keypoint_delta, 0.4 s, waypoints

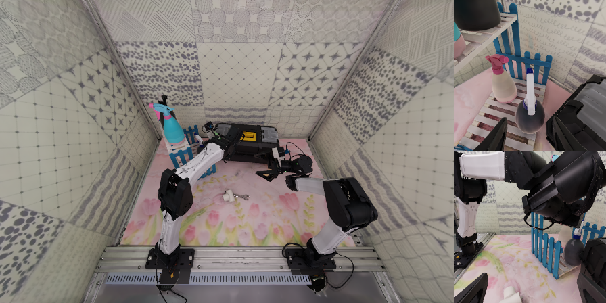R 143 555 382, -100 -8 3, 3 2 100, 93. L -101 554 529, -62 38 69, 74 0 67, 49. Camera 801, 0 77 64, 100 0 0

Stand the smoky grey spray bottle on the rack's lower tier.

R500500500500500495500500504 L499498495498497501493494494
